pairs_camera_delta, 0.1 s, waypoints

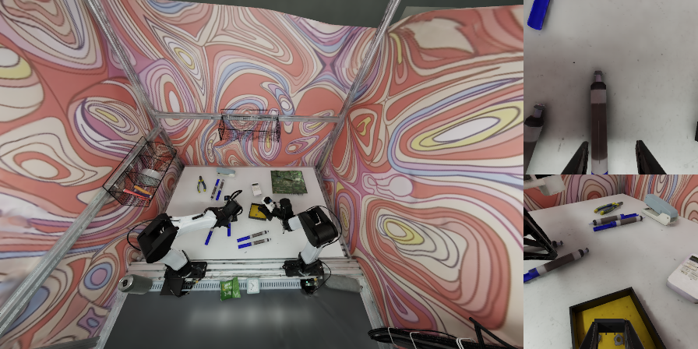R -7 207 922, -85 -14 51, 47 -64 61, 24. L -195 246 915, -7 13 99, 99 -8 8, 39. Camera 921, 3 -66 -75

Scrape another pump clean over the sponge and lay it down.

R: position x=+0 y=+0 z=+0 rotation rx=-0.2 ry=+0.1 rz=-0.3 grip=-24 | L: position x=-11 y=+4 z=-8 rotation rx=+0.3 ry=-2.6 rz=-0.6 grip=+1
